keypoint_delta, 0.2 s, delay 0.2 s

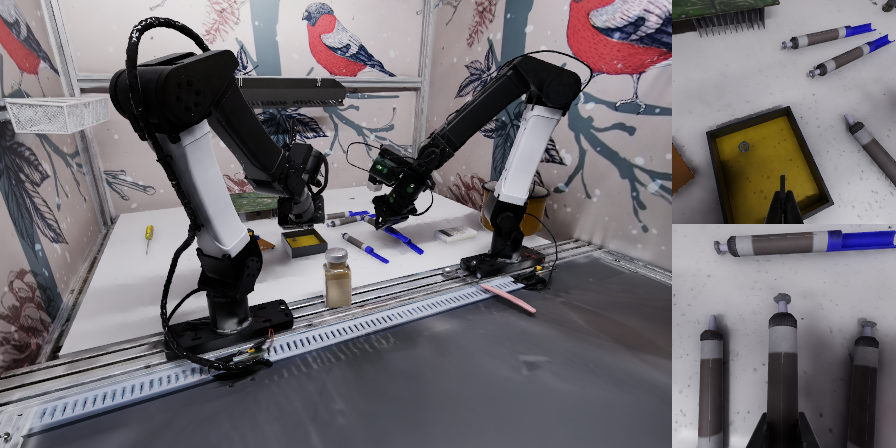R 118 336 849, -32 80 50, 87 4 50, 18. L -72 308 791, 5 64 77, 100 -9 0, 3. Camera 390, 0 37 93, 100 0 0

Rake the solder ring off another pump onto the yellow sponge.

R498493501508498506477498489 L500500500496500500504500500
